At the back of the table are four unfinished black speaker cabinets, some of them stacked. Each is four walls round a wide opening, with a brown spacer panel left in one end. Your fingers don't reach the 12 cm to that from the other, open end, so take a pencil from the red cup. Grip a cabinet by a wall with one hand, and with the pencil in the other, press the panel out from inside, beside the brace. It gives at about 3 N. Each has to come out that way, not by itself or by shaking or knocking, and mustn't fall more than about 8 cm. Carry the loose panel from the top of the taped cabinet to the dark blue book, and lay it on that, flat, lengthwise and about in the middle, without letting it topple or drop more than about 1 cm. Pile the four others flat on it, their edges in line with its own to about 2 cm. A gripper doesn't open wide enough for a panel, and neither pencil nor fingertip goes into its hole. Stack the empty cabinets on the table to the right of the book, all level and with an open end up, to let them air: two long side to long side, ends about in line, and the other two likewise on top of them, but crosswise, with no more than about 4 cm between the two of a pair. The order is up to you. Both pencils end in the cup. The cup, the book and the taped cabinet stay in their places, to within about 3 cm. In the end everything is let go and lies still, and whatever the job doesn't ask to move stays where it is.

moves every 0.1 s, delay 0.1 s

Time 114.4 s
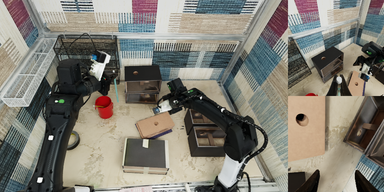C550 R536690388471581550461442571059 L477614371563523575576502435004

R484440532536499522500
R483436531537500523500
R484434531537500523500
R484432530538500524500
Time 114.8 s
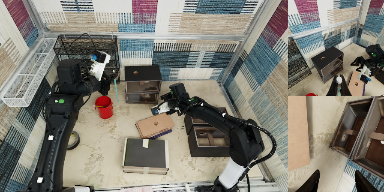C550 R530688392457565562467424556059 L477614371563523575576502435004

R484432532538499524500
R484433532538499524500
R483435535537500523500
R484445535534500522500
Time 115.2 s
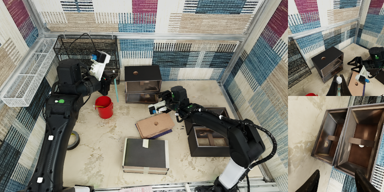C550 R523682397445544571476410537060 L477614371563523575576502435004

R488456530529501519500
R493459525526502516500
R497456522524503515500
R500453519522504514500
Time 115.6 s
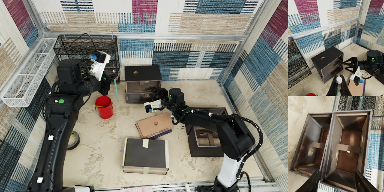C550 R516683403438527574484404521060 L477614371563523575576502435004

R503456518520504513500
R504457517518504513500
R504459517518504513500
R504459517517505512500
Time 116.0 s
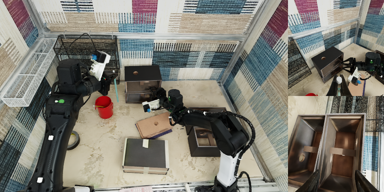C550 R514684405436519574488402515060 L477614371563523575576502435004

R506456516516505512500
R508453514515506511500
R510451513515506511500
R511452512514506510500
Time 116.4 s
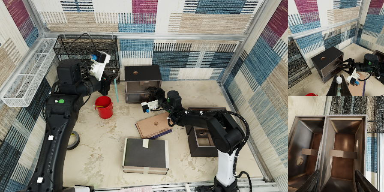C550 R513684406435516574489401512060 L477614371563523575576502435004

R511455512513506510500
R511457512512506509500
R512461511510506508500
R510468508508505507500
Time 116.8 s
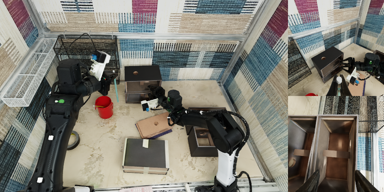C550 R512679408435509575493400506060 L477614371563523575576502435004

R509477505506504506500
R507482503504503504500
R504486501502502503500
R502491499
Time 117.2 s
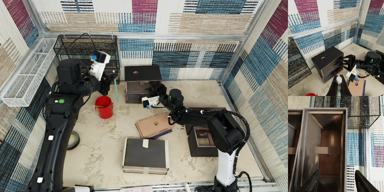C550 R514675409438504578497400502060 L477614371563523575576502435004

R501492499
R500494498
R499498499
hold
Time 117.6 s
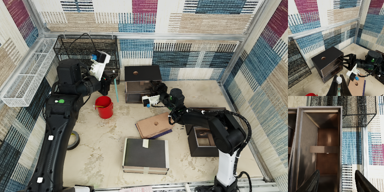C550 R515672409438502578498400501060 L477614371563523575576502435004

R499503500
R500503500
R500503500
R500503500
R499502500
R499502500
R500503500
R500503500
R500503500
R499503499
R499502499
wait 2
R496501506
R492500513
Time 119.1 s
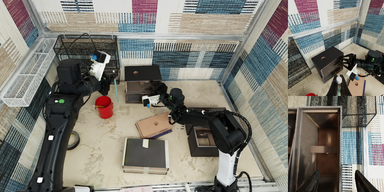C550 R515673409438503578498400502060 L477614371563523575576501435004

R486499522500501500500
R482508527
R486521521496501497500
R487527519495502496500
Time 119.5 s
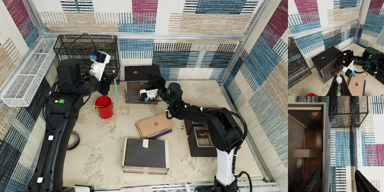C550 R511666416438497579501400497060 L477614371563523575576501435004

R488525517495502497500
R487519517497502498500
R487519514497501498500
R489521509496501497500
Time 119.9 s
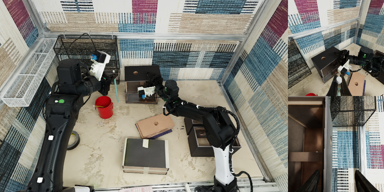C550 R508667421440498580500400498060 L477614371563523575576501435004

R490521508496500497500
R490521508496500497500
R489521509497500498500
R489522510497501498500
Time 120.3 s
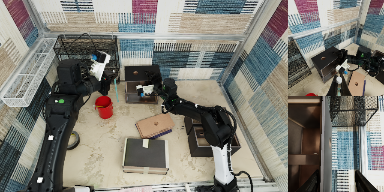C550 R507666423440499580500400499060 L477614371563523575576501435004

R489522509497501498500
R490522507497501497500
R492521504497500498500
R494520503497500498500
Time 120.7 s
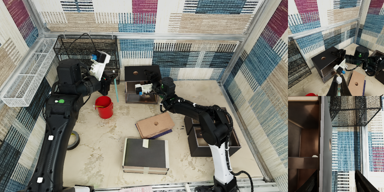C550 R506667425440499580500400499060 L477614371563523575576501435004

R494521503497500498500
R494521502497500498500
R494520502497500498500
R495518502497500498500
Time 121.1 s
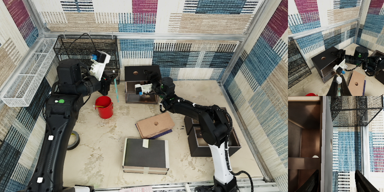C550 R505669425440501580499400500060 L477614371563523575576501435004

R496511501
R499503500
R500497500
R500496500
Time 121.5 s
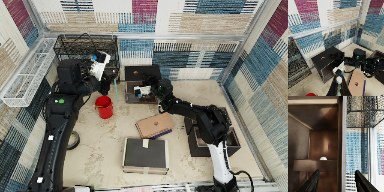C550 R504673425440503580498400502060 L477614371563523575576501435004

R500496500
R500497500
hold
hold
R500499500501500500460
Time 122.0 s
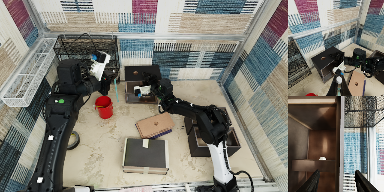C550 R504672426440503580498400502060 L477614371563523575576501435004

R500498499501500500460
R500499500501500500460
R500499500501500500479
R500500499500500500492
